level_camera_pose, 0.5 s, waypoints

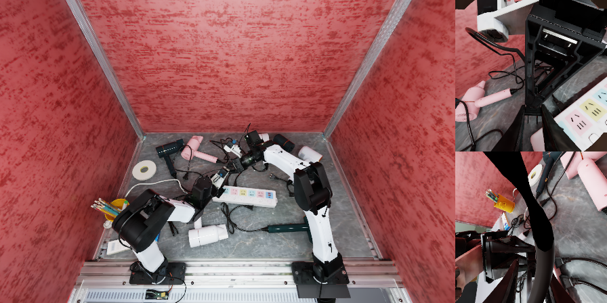R -3 744 479, -84 52 -17, 29 68 67, 35. L -26 765 462, 45 32 83, 79 29 -54, 26. Camera 877, 0 78 62, 100 0 0
R499686370416552483529568567035 L494691365545532583579529446026

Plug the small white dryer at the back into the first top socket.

R499686370416553484529568567000 L494691365545532583579529446000
